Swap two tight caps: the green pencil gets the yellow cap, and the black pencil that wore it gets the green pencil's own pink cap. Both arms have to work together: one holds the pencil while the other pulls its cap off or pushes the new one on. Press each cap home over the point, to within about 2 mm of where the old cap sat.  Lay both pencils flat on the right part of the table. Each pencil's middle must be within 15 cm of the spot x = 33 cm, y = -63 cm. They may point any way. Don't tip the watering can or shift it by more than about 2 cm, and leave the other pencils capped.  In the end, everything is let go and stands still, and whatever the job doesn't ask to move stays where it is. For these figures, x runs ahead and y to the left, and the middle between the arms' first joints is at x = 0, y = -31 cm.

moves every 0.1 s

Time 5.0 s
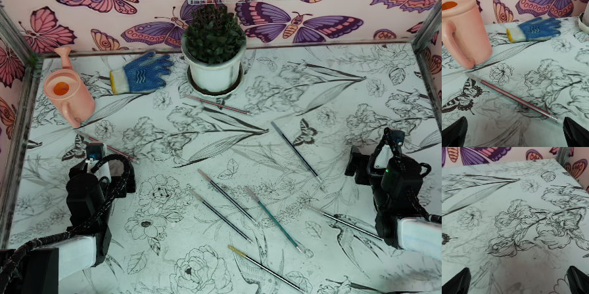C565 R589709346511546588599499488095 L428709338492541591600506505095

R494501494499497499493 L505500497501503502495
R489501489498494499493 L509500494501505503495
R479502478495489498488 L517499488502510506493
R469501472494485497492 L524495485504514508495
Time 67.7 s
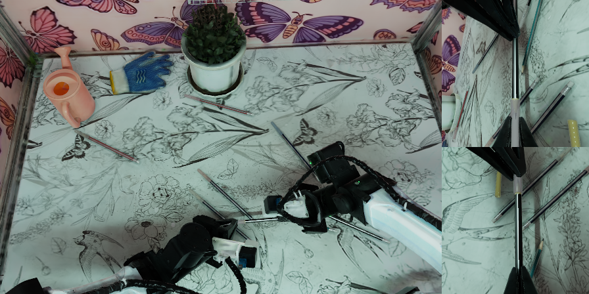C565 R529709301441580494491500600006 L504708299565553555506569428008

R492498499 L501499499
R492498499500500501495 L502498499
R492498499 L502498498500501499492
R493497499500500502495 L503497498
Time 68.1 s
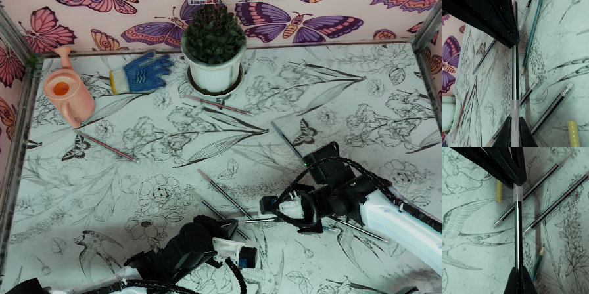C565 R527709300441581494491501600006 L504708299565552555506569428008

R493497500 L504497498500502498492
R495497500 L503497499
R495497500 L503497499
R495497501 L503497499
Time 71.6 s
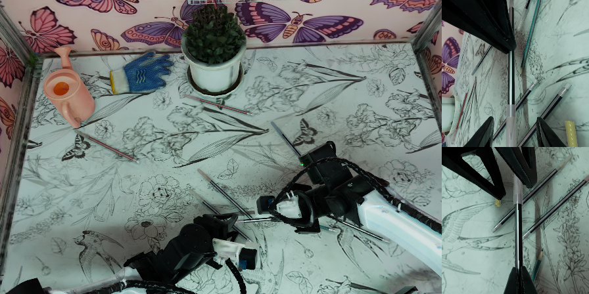C565 R525708301441580495491500600006 L504708299565552554505569428043

R522503502499502499495 L488492492499500500500
R530503502500502499495 L485490487498500499500
R536503507500506500495 L486497486492501500500
R537502509500509501495 L489506488487501501500
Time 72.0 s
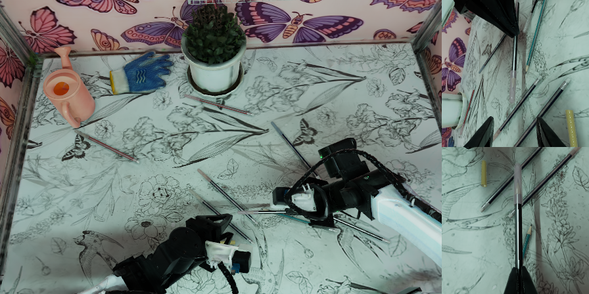C565 R535710306442582500500500600006 L501703297566552555507569428043

R530501508500508502495 L492512490485501501500
R529501510500509502495 L497510489483502500493
R529501512500511502495 L502503490482503497493
R530501514500512503495 L505499492483503496500
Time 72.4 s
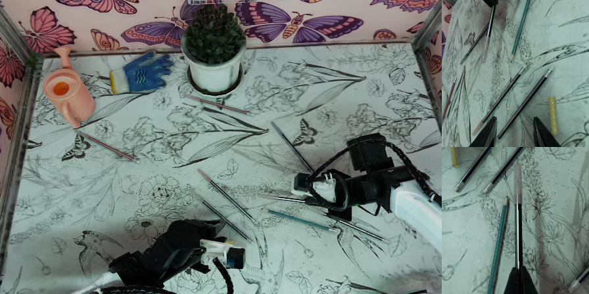C565 R547710312444582509515500599006 L498707295564561547506558418036

R531502515500513503495 L505500491482503495500
R531503516500513503495 L505504489481503496500
R529504516500513503495 L504506488480503497500
R529505518500513503495 L504506488480503497494
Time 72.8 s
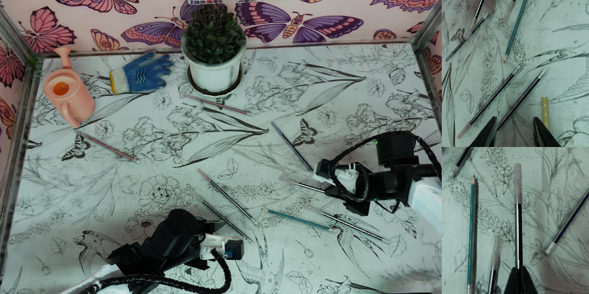C565 R559711318446582518533501595006 L497708295565566538507545411035

R530504521501514503495 L504505488480503497494
R529502523501514503495 L504504488480503497500
R531500526502515502495 L504505488479503496500
R530499528502515502495 L504504488479503496500
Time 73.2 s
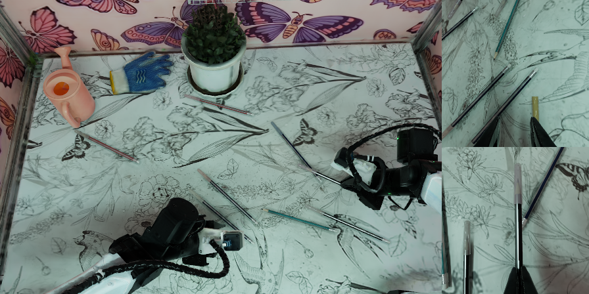C565 R569713324449582525548502588006 L497710294566570527507529405031

R528500526502515502495 L504504487480503496500
R522506521502512501495 L504504486479504496495
R516510516502509501495 L504504486478504496495
R509509512502505500495 L504502488481503496500
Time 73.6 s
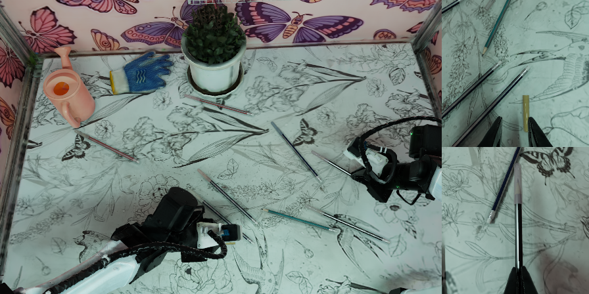C565 R576715329452582531557502582006 L497712293567573516507515401026

R505511508502503500495 L505500488484503496500
R502512505 L505499488487503496500
R501514502 L504499490489503497500
R500514500 L504499492491502497500
